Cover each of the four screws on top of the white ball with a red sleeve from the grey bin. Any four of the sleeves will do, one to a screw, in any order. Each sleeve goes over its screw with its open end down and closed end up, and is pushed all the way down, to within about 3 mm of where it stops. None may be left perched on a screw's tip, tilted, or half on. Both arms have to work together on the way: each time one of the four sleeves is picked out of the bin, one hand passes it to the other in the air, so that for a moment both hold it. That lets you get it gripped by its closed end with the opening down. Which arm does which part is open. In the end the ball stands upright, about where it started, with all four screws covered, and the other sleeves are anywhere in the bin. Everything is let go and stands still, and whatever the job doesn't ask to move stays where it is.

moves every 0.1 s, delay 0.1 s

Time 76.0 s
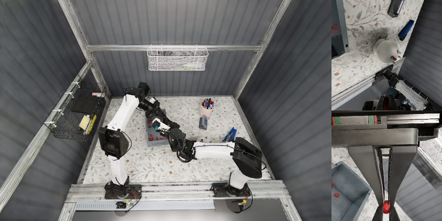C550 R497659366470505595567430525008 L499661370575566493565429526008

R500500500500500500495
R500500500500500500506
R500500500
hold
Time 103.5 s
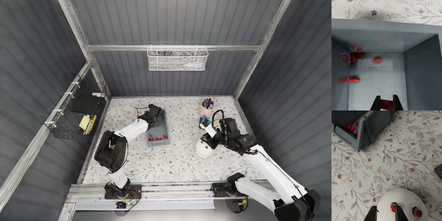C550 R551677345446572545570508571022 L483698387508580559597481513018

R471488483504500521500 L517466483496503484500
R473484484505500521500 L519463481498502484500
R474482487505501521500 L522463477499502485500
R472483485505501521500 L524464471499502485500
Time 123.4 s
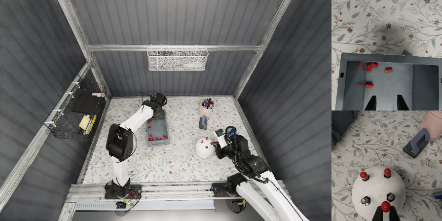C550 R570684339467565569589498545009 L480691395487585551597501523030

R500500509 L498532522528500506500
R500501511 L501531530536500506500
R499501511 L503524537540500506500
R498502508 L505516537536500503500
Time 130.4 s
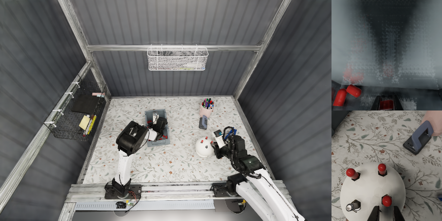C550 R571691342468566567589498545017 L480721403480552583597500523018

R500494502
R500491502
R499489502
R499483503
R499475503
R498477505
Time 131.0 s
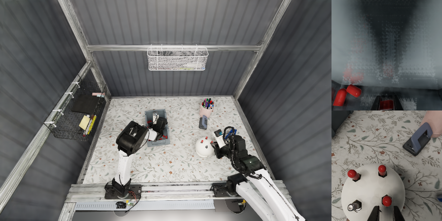C550 R570689342467565568589498545017 L480721403480552583597501523018

R496484506
R496493505
R496496506
R496494507
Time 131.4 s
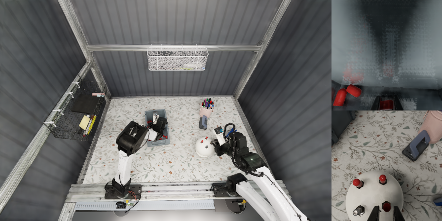C550 R569686344466565568589498546017 L480721403480552583597501523018

R497492507
R498490507502502501500
R499489507503503501500
R500489506503503502500
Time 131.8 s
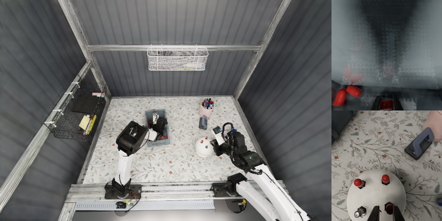C550 R569687344466567566588498547017 L480721403480552583597501523018

R500489506503502502500
R500490506503502501500
R500491505503502501500
R500494504
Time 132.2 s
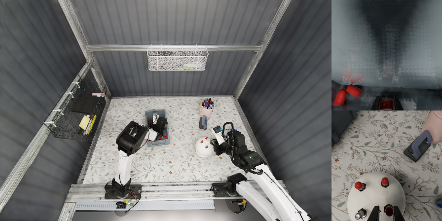C550 R568685345467566567589498546017 L480721403480552583597501523018

R500498502
hold
hold
hold
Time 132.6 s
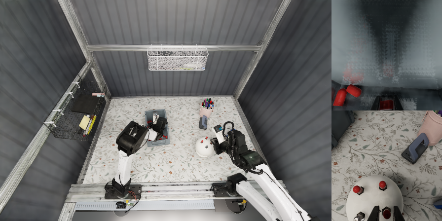C550 R569684345467565569590498544017 L480721403480552583597501523018

hold
R500500499500500500495
R500500500500500500495
R500501501500500500493
R501503502500500500495
R501507502500500500495
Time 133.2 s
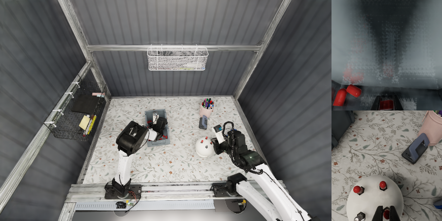C550 R568684346467565569590498544007 L480721403480552583597501523018

R501511502500500500495
R502516499
R503522497
R504522495
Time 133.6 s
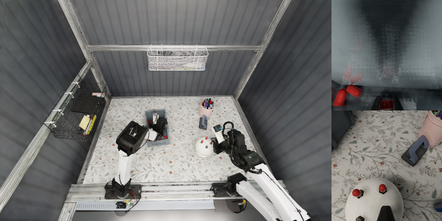C550 R568685346467564570590498544000 L480721403480552583597501523018

R504519495
R503514496499499499506
R503513496
R501507498
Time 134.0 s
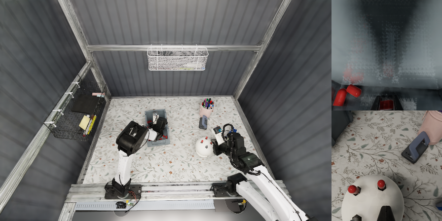C550 R569687346467563570590498544000 L480721403480552583597501523018

R500503499
R500501500
R499498501
hold
hold
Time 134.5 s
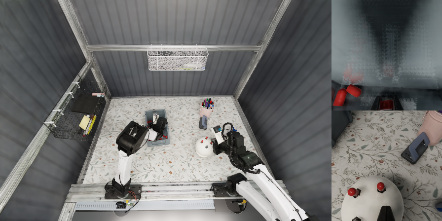C550 R569686347467564570590498544000 L480721403480552583597501523018

R502503497
R502504497
R501503497
R500503497
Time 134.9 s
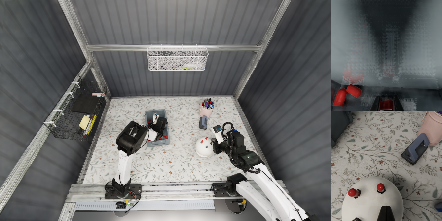C550 R569686347468564570590498544000 L480721403480552583597501523018

R500501498
hold
hold
hold
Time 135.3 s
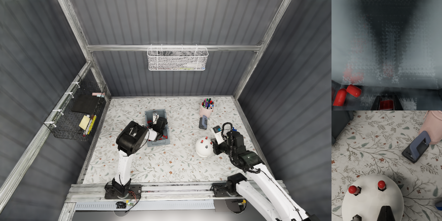C550 R569687346467565569589497545000 L480721403480552583597501523018

hold
R500498501500501501523 L500499500
R500498501500501501523 L500497500
R500493501500500501514 L500488500
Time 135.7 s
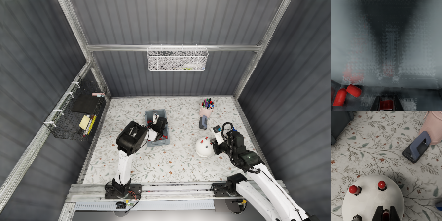C550 R569687346467565569589498545015 L480721403480552583597501523018

R500490500 L501478499
R494483500501498503500 L502462497500501498500
R488479500503495505500 L503447498501502496500
R477476501505491511500 L507433500502505489500
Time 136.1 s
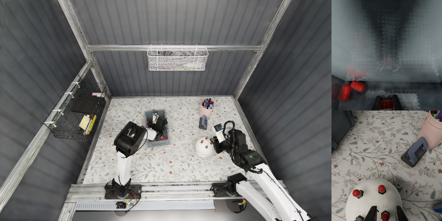C550 R568682347466563570589498545022 L479720399480558579598505521018

R469474502507487515500 L511425503503507484500
R460470503510483519500 L515424503501510480500
R454465505512481523500 L515424503500511478500
R450463505514480525500 L520425495499512477500
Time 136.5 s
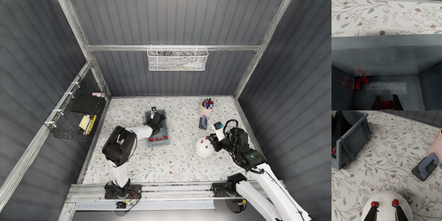C550 R561674347451553569583505555022 L481705395493565576599496512018

R450464504514479525500 L526425486498513476500
R450466503514479525500 L533424477498514476500
R451463503514479526500 L535423471498513476500
R452461502515479526500 L536422468498513477500
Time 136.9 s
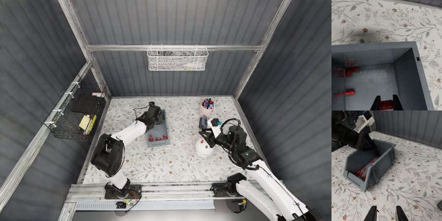C550 R547664349428531562568514572022 L486690388515572568598478502018

R453458501515479527500 L536422466498513477500
R455456499516479527500 L538421464498513477500
R456454497517479527500 L537422463497513476500
R459456496516481525500 L536421462497512476500
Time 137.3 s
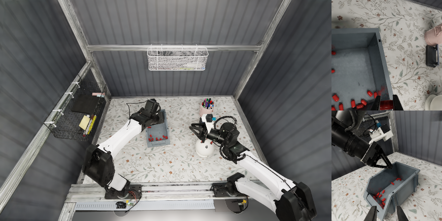C550 R533656352413507548549520585022 L494674376535574557592461494018

R461455494516483524500 L535421461497512476500
R466458495514488519500 L534422461498512477500
R471459497512492516500 L533423461498512477500
R480466497509496512500 L527433470500510480500
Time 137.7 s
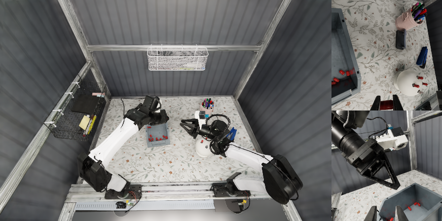C550 R520649353406488533531518593022 L503658363555572544582444489018

R487478499505499508500 L521442479502507482500
R493490500501500505500 L513455490504504486500
R496495501499501503500 L510461498507502489500
R498498502499502502500 L508463502509501490500
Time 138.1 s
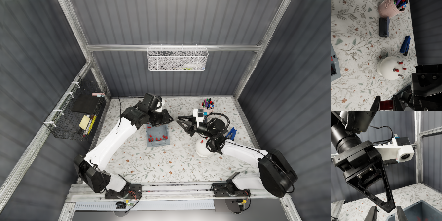C550 R516642352406479528526513596022 L508651355564569534576436489018

R498499502 L507462505511500491500
R498500501 L507462507512500491500
R498500501 L507462507512500491500
L507465507511500492500
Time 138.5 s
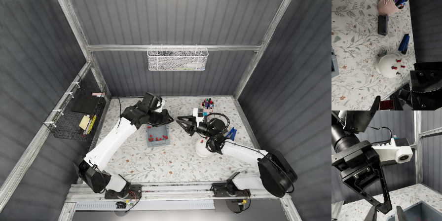C550 R516642352407479529526514596022 L508649354565568533575434489018

L506473507509500493500
L505484506507500495500
L503494505504500497500
L502499504
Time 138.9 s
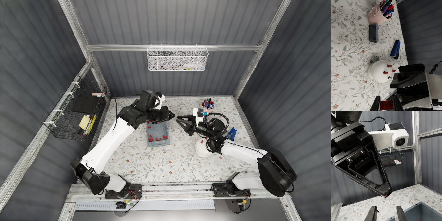C550 R516642352407478530527514595022 L509641355569561538570431483018

R499502499 L501503502
R499502499 L500505501
R500502499 L500506500
R500502500 L499506500
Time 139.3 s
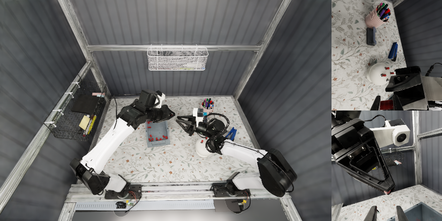C550 R515641352407477530527514595022 L510640356570559540569430481018

R500502500 L499505500
R500502500 L499504500
R500502500 L500503500
R500502500 L500502500
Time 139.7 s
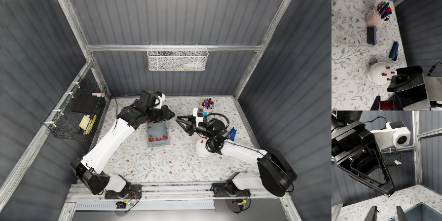C550 R515641352407477530527514595022 L510641356570560539570431482018

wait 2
R498501501
R496501503
R493500504
R491497504
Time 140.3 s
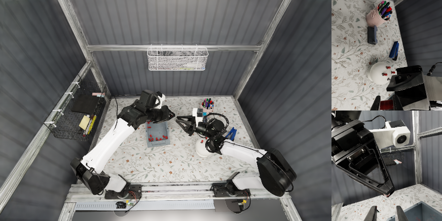C550 R515643353407478530527515595022 L510641356570560539570431482018

R491492504
R493489504
R494490504
R496492503
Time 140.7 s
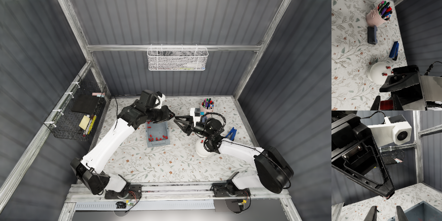C550 R513643353407479530527516595022 L510641356570560539570431482018

R497493502
R498493502
R498493502
R498493502
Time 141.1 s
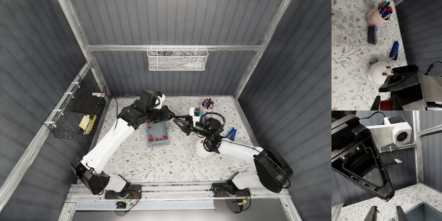C550 R512643353407479530527516595022 L510642356570560539570431482018

R499494502
R500497501
hold
hold
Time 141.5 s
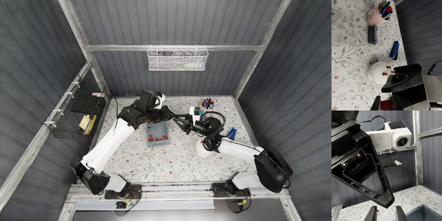C550 R512641354407478530527515595022 L510641356570560539570431482018

hold
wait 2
R499499500
R498498500
R496497501
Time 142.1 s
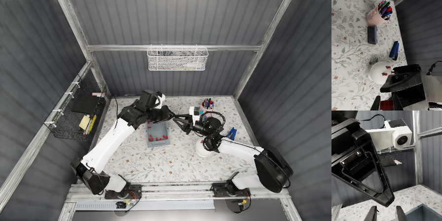C550 R512641354407478530527515595022 L510641356570560539570431482018

R494498501
R494500502
R495501502
R497502502
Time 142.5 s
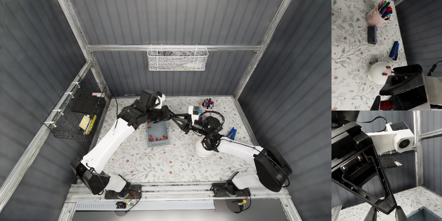C550 R510640354407478530527514595022 L510641356570560539570431482018

hold
hold
hold
R499501500499500500495
R500501500499500500495
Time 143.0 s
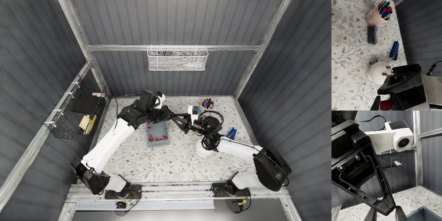C550 R510640354407478530527515595022 L510641356570560539570431482018

R500500500499500500491
R500500500500500500491
R500500500500500500493
R501499500500500500495
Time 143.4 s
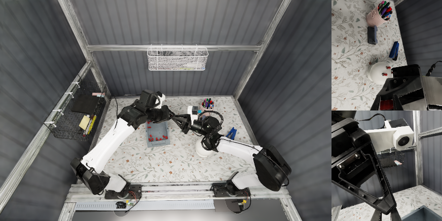C550 R509641354407478530527515595010 L510641356570560539570431482018

R501499500500500500495
R501499500500500500495
R500499499500499500495
R500499499500499500506
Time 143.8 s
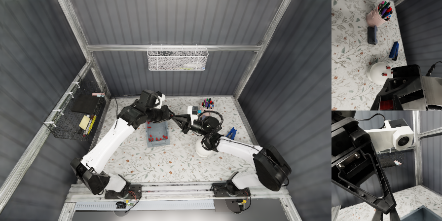C550 R509641355407478530528515595009 L510641356570560539570431483018

hold
hold
hold
L500501500500500501514
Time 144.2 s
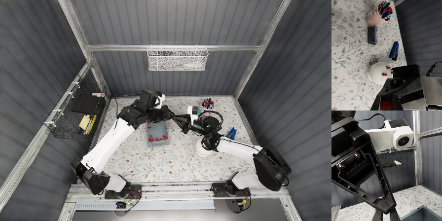C550 R509641355407478530528515595009 L510641356570560539570431483018

L500501500500500501508
hold
hold
hold
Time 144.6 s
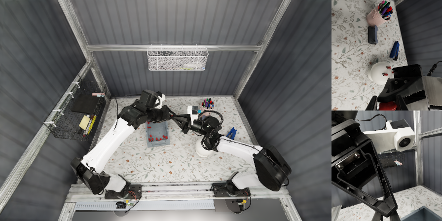C550 R509640354407478529527515595009 L510642356569561539570431482026

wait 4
R503501499 L500499500
R505502499 L499499500
R516509494498503497500 L497497500
R526515489497506494500 L495496500
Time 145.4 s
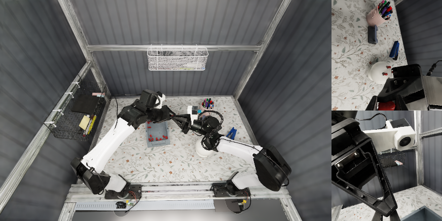C550 R510640354407479529527515595009 L510641356569561539570431482026

R540526482493511487500 L492492500
R547534480491515481500 L489491499
R552546481488520475500 L484489498
R553559484485522471500 L480489496
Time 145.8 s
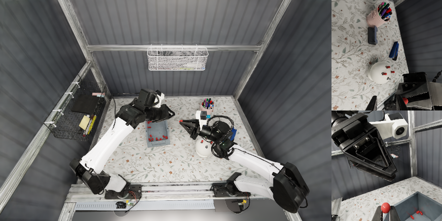C550 R522642346408487538536516592009 L508639356569561540570431482026

R553572486481523467500 L477489491
R554581487479524465500 L474487486
R556584486478524464500 L471486481500503499500
R559582483478525464500 L468482477501503498500
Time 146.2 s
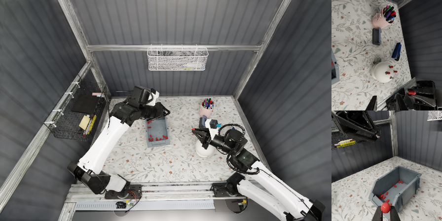C550 R537652339418511556557514581009 L501637356567562540572432485026

R561577481480524465500 L469481475501504498500
R561572480481523466500 L470483475501504498500
R553562485485519471500 L476487477500504498500
R544553491489515476500 L480491478500504499500
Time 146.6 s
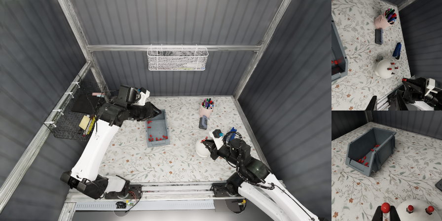C550 R553671334440543567577508563009 L491631352568561542571431485026

R529540499493510483500 L487493481500505499500
R517533503496506488500 L491494484500504499500
R510523504498503492500 L495495487500504498500
R507515503499502494500 L498496489500503498500
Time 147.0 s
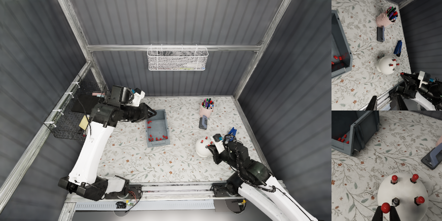C550 R560681333453556568583502556009 L487630349568562540571432484026

R505509503500501496500 L499495491501503498500
R503508502500500496500 L499494492501502498500
R503508501500500496500 L499494492502502498500
R502508501500500497500 L499494493502502498500
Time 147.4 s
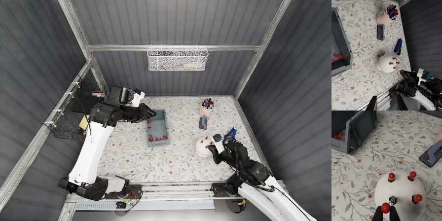C550 R561682333455557569584501555009 L486630348568562539571432484026

R502507501 L499495494
R502504501 L500498496
hold
L500502500
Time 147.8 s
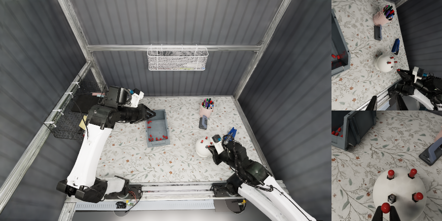C550 R562684333456558568584499555009 L486628347570560539570431482026

L500503501
L500503501
L500503501
L500503501
L500502501
hold
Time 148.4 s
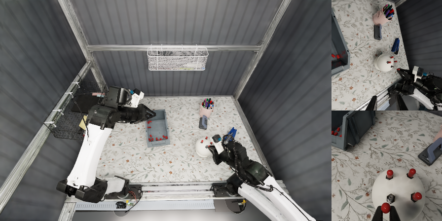C550 R562684333456558569584498555009 L486629347570560539570431482026

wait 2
R499500504
R499501507
R498501506
R496502506
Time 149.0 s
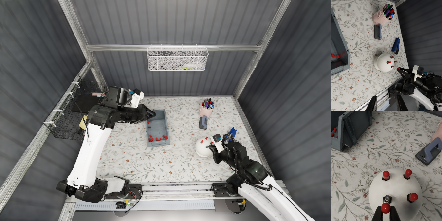C550 R563684335458558570585498552009 L486629347570560539570431482026

R495501506
R495502507
R494501506500497501500
R494502503501497501500
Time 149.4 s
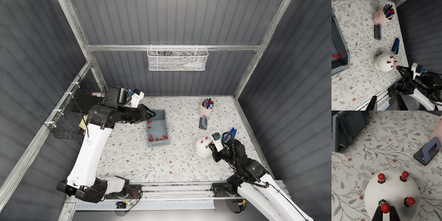C550 R563686337460559570586497552009 L486629347570560539570431482026

R494502501501497501500
R495502500501497501500
R496499499501497501500
R496498499501497502500
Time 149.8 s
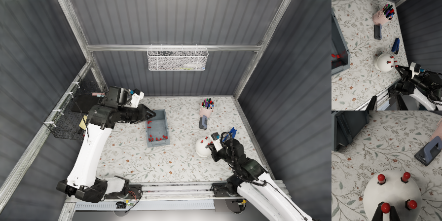C550 R563687338459559570585497552009 L486629347570560539570431482026

R496498499
R496498499
R496498499
R497498499
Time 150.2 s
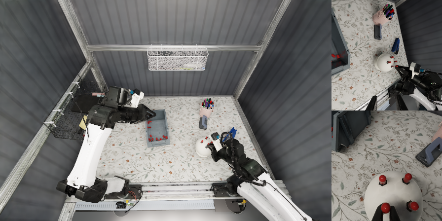C550 R562687338458558569584498554009 L486629347570560539570431482026

hold
hold
hold
hold
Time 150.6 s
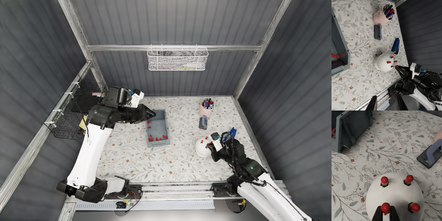C550 R562686338457558569584498554009 L486629347570560539570431482026

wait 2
R501500499
R501501499
R501502499
R501506499
R501507500
R500508500
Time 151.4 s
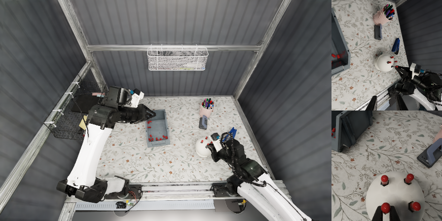C550 R562687338457558569584498554009 L486629347570560539570431482026

R499506501
R499504501
R500505501
R501504500
